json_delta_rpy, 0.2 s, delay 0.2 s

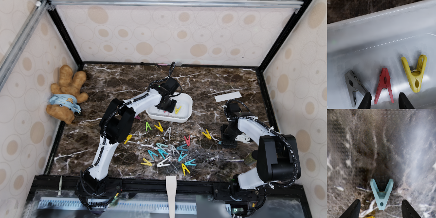R 235 -282 30, 1 0 -100, -100 8 -1, 58. L 414 6 40, 27 -16 -95, -35 -93 6, 35. Camera -126 17 961, 50 1 -87, 3 -100 0

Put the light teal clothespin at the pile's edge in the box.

{"right": {"position": {"x": -1.4, "y": -0.3, "z": 1.9}, "rotation": {"roll": 0.0, "pitch": 0.5, "yaw": -0.2}, "grip": 0.07}, "left": {"position": {"x": -13.2, "y": 17.1, "z": 20.3}, "rotation": {"roll": 0.8, "pitch": 1.4, "yaw": -2.6}, "grip": 0.39}}
